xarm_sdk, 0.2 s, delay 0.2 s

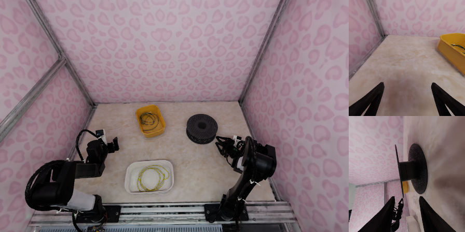R 360 -323 63, 78 59 -20, -20 -7 -98, 49. L 371 332 78, 91 10 -39, 11 -99 0, 93. Camera -134 -72 883, 65 1 -76, -1 -100 -2
right.set_servo_cartesian([359.9, -323.2, 62.5, -101.7, 3.8, -53.8])
right.set_gripper_position(446)
left.set_servo_cartesian([370.9, 331.7, 77.7, 179.5, -66.8, 7.0])
left.set_gripper_position(850)

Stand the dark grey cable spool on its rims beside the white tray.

right.set_servo_cartesian([366.6, -326.3, 81.5, -97.7, 1.6, -52.5])
right.set_gripper_position(443)
left.set_servo_cartesian([370.9, 331.7, 77.8, 179.5, -66.8, 7.0])
